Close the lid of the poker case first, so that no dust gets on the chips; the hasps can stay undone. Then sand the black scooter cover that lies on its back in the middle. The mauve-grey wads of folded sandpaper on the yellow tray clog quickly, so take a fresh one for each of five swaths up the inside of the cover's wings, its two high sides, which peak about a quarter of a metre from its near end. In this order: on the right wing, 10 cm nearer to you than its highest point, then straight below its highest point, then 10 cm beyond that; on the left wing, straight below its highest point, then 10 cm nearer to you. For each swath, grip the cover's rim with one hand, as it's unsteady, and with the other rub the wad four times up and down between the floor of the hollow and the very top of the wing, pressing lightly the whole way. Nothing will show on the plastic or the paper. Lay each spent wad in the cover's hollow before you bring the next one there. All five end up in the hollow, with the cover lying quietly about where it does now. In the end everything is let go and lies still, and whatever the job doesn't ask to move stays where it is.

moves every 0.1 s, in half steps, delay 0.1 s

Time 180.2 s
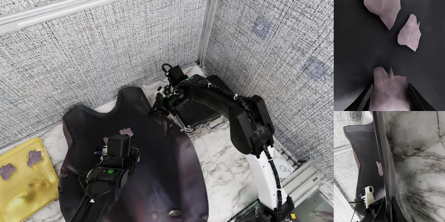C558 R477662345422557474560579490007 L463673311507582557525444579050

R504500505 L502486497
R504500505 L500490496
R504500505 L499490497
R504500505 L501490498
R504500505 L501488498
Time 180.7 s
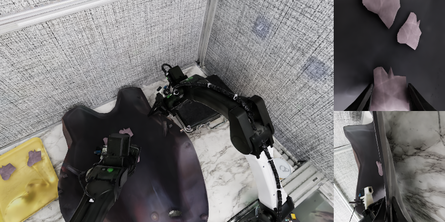C558 R476662345422557474560579491007 L463672310507583555526445579050

R504500505 L500490500
R502500504 L500490500
L499490502
L497490501
L497492501
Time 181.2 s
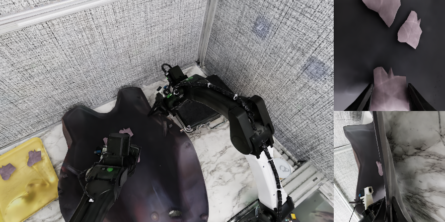C558 R476662345422557474560579491007 L463672310508583554526446580050

L497492501
L500494500
L500492500
L500494500
L500494500
L500494500
L500496500
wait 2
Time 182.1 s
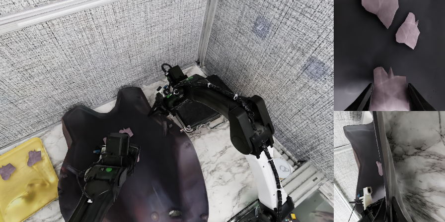C558 R476662345422557474561579491007 L463671310508583555526445579050

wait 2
L490494501491506511490
L477488503481510524490
L468490507473514533490
L459516503467516541490
L454564484453516544490
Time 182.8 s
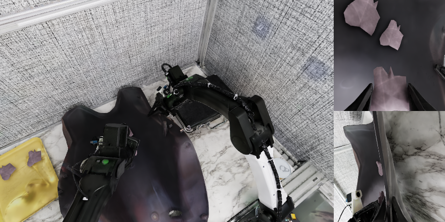C558 R476662345422557474561579491007 L461660315504583556534447577050

L453590470446514545490
L461584468454512535490
L467570469464508530490
L473560475472506523490
L477556484476504521490
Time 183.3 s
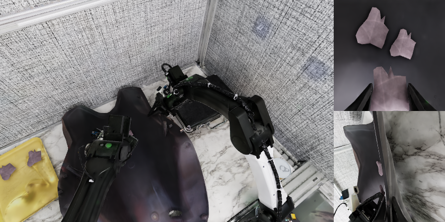C558 R476662345422557474561579491007 L456666314491591540549469581050

L481558489477504519490
L481560489478504517490
L483562490478504517490
L486554489482502515490
L490548489484500511490
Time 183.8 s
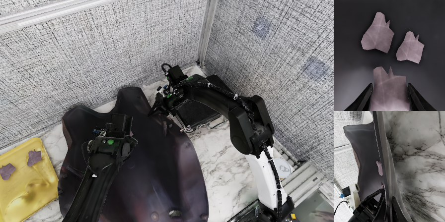C558 R476662345422557474561579491007 L453669314486593535554478581050

L491542488486500508490
L494540490487500506490
L494542490489498507490
L493540491489498507490
L496538491490498506490
